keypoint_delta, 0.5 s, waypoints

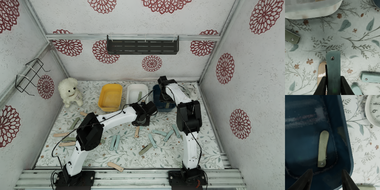R 196 787 592, 28 93 25, 94 -21 -28, 50. L 2 814 436, 5 95 31, 99 -2 -12, 22. Camera 879, 1 77 64, 100 -1 0

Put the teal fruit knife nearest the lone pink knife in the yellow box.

R476478414460500497476508527 L430442549498495504542497500
